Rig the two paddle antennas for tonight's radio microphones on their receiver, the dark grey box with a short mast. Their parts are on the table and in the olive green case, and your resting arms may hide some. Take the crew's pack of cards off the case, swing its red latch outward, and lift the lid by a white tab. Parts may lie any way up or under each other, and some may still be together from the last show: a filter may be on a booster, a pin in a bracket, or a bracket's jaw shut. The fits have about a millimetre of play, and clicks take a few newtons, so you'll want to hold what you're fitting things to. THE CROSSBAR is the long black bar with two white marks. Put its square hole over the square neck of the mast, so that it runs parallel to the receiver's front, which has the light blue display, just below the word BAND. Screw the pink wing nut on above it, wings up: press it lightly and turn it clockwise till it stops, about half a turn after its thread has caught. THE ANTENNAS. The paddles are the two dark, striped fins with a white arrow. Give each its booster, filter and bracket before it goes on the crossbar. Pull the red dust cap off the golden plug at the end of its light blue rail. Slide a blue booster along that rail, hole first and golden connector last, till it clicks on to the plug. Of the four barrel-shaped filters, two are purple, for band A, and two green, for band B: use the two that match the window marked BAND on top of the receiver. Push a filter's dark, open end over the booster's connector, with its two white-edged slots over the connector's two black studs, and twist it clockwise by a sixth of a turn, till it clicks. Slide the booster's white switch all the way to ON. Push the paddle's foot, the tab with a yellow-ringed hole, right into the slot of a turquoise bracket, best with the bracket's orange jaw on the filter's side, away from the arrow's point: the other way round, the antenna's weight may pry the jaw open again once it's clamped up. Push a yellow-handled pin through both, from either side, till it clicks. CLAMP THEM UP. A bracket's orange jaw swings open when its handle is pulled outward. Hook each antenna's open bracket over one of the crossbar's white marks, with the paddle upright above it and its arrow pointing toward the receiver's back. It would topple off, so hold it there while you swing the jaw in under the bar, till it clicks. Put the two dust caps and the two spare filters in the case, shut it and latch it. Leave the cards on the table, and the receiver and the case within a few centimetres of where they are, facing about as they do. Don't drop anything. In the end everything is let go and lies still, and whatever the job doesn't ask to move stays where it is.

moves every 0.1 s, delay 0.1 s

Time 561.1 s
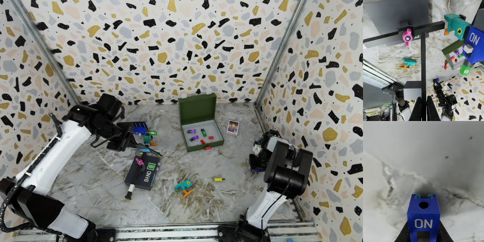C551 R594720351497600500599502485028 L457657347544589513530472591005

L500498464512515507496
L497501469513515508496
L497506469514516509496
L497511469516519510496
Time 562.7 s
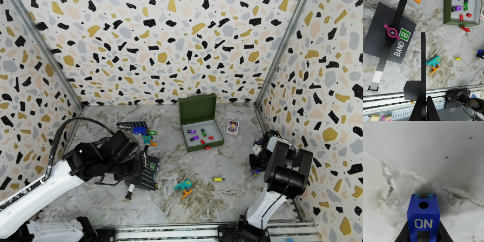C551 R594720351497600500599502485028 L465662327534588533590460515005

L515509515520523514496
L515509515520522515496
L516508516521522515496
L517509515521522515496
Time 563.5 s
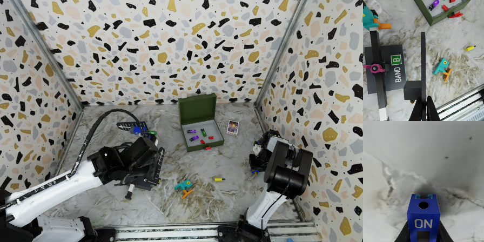C551 R594720351498600500599502485028 L476668332529585544592487464005

R501476500 L518507514521521516496
R497462501500501501490 L518506514520520516496
R492454499499502502490 L517507513519519516496
R489463495497503503490 L513505512516514513496
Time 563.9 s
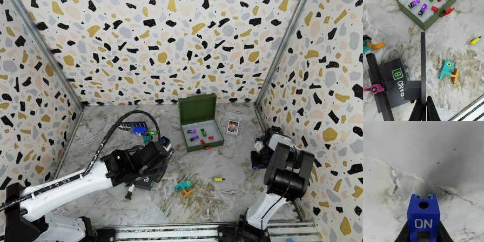C551 R596713354499600503599501485028 L482671334528582549583505445005

R476471493494506507490 L511503510515513511496
R463477493493508510490 L510502510515512511496
R454476496493510512490 L511503509515512511496
R462480496495509510490 L509503508513509509496
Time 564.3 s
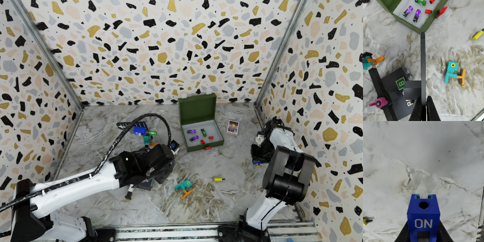C551 R591703355497600502598504480028 L485672336527580553573519435005

R462479495494512511490 L509504508513509509496
R459479493493514511490 L509504508513509510496
R453477494493515512490 L511505508514511511496
R460482493494512511490 L508504506512509510496
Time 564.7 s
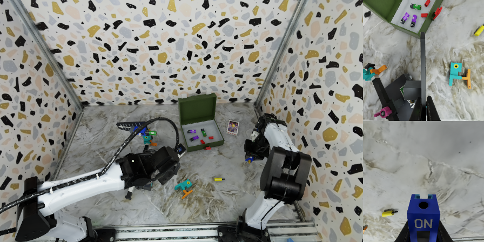C551 R580698356489599500595510470028 L489674337526578557564530429005

R460481491492513511490 L509503507513509510496
R459480491491514511490 L509503507514509510496
R452478491490515511490 L511504507514510511496
R461483491492512510490 L508503506512508509496
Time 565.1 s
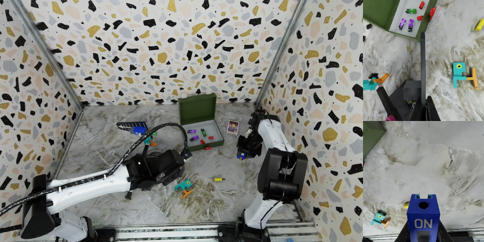C551 R569693357482598498590516459028 L492676338525576559553540426005

R462484489491514510490 L508503506513508509496
R461481489490516510490 L509502506514509510496
R454477491490517510490 L511504506515510512496
R463481491492512508490 L508504505512507510496
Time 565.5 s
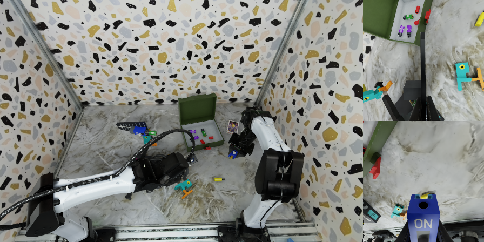C551 R559689356475597495583519447028 L495677338525574562542550424005

R463482490491514508490 L508503506512507510496
R462481489491515509490 L508501506513508510496
R456477491491517510490 L511501506515509511496
R451475491491517511490 L513502505516510512496
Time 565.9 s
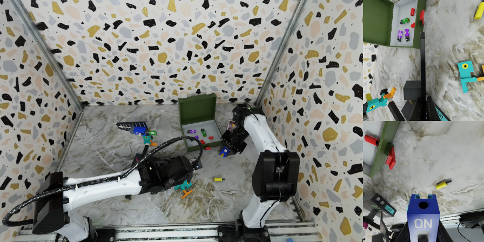C551 R548684356469595494574521436028 L498680339524572565529558424005

R451475492490519511490 L513502505516510512496
R452475492489519511490 L512502505516510513496
R452476492489519511490 L511501505516509513496
R452475492489519512490 L511501505516509513496
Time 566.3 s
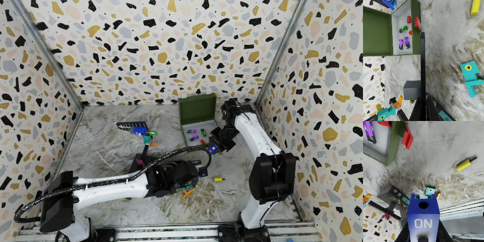C551 R533678356460592494562522425028 L502682339524569569513568428005

R452476492489518512490 L512501505516509513496
R464480494492514510490 L508498505513506509496
R464479494492513510490 L508497504514506509496
R462477493492513511490 L509497504514506509496
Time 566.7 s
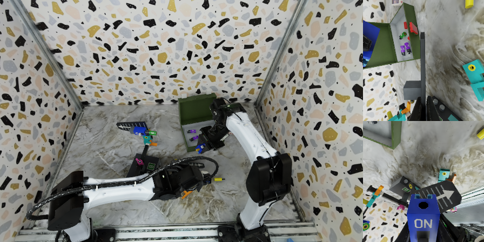C551 R521673354452588493548520415028 L506685339523566572497574433005

R456474492491514513490 L512499503515507511496
R452473489489514515490 L513502503516508514496
R453473488486515516490 L514501503518509515496
R461476489487513514490 L513496504517507512496
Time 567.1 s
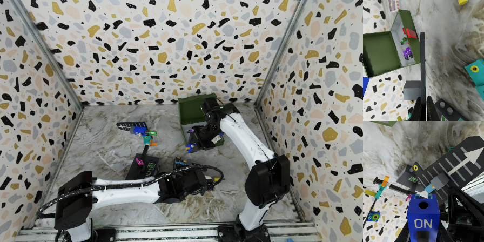C551 R509669352444583493535516408028 L509688339522562575481578441005

R480489494490510511490 L514494505518507513496
R498500499493507509490 L516495505520508515496
R503503499495504507490 L519495507522508517496
R503503498495502505490 L521494507523509518497
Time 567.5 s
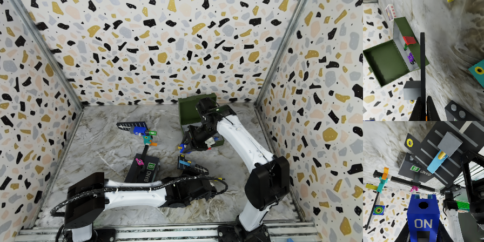C551 R504667350437577492525510404028 L513692339521557579462580453005

R499499497497500504490 L523489514524506517497
R497498496498499504490 L522485518524504515497
R498499496498499504490 L518482518521501510497
R498499496498499503490 L512481517518499507497
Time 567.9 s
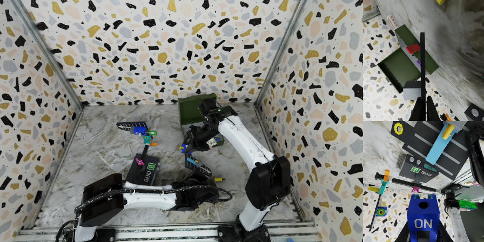C551 R504667351436576492524510403028 L520695342520548586442576471005

R499500496498499503490 L508480517516497504497
R499499497 L507481516515496503497
R500500497 L505483515513496502497
L503484515512495502496
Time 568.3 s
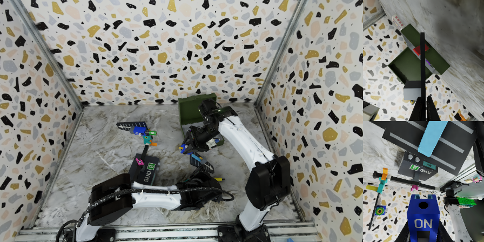C551 R504667350434574490524508403028 L524694345520540590436574481005

L502484515511495501496
L502484514511495500496
L501486513510495500496
L500486511509495499496
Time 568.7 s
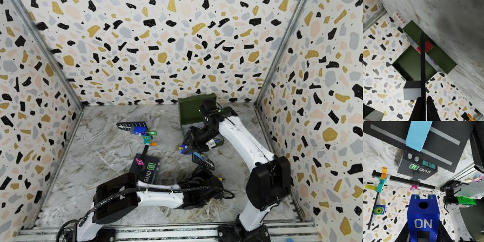C551 R504667350434574490524508403028 L526694348518535592432572485005

L499486508507495498496
L498486506506495497496
L497486505506495497496
L497488504506495497496
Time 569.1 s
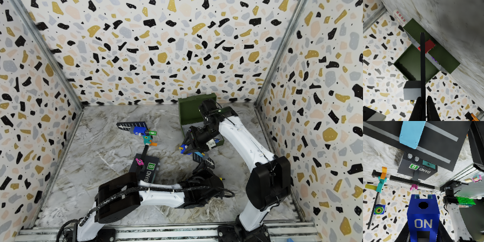C551 R504667350434574490524509403028 L526693349517533593431572487005

L496488504505495497496
L497491503504496497496
L498494502503497498496
L499496501
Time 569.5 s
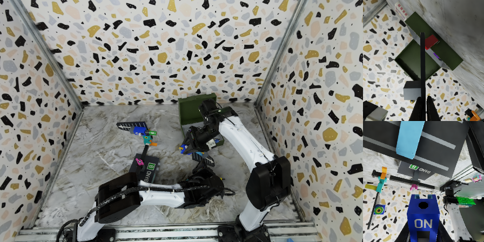C551 R504667350434574490524509403028 L526691350515529594433573488005

hold
hold
hold
hold
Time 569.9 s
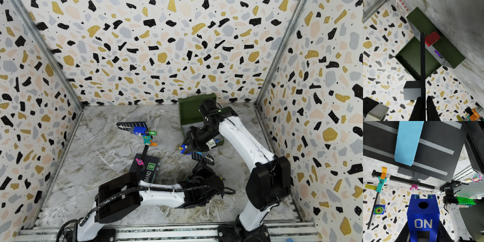C551 R504667350434574490524509403028 L525690351514528595434574488005

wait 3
R501500504497503500490
R503500507495505500490
R503500511493507500490
R501500515491509500490
R498501517489509500490
R497503517487510500490
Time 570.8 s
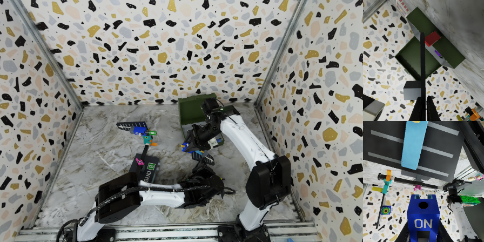C551 R506666352433574492518505402028 L525690351514528595434574488005

R498504516487510499490
R498503515486510499490
R499503514488509499490
R501505512488509500490
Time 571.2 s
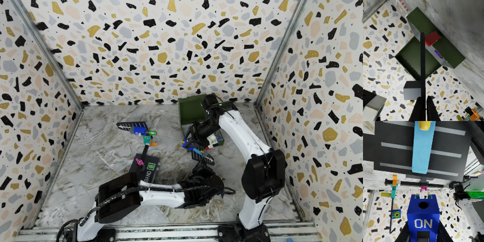C551 R506667357433574491509496401028 L525690351514528595434574488005

R504508507491506500490
R505509504493504500490
R503509502494502500490
R502511501495501501490
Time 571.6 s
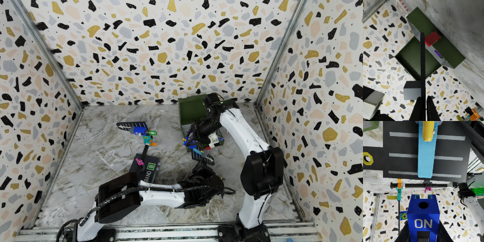C551 R508667359433574492504492400028 L525690351514528595434574488005

R503513499495501500490
R504514499495500500490
R501510500496500501490
R499507501
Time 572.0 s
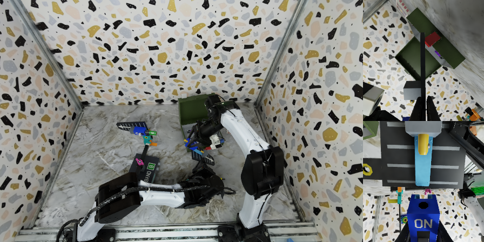C551 R509669359434574491502489401028 L525690351514528595434574488005

R497507500497499501490
R496507500
R495507500
R495508500
R495508500
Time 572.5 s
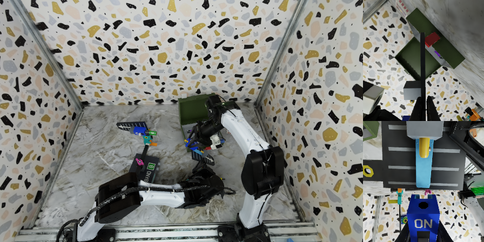C551 R509670359433574490503489401028 L525690351514528595434574488005

R495507500
R495506500
R495505500
R495506500
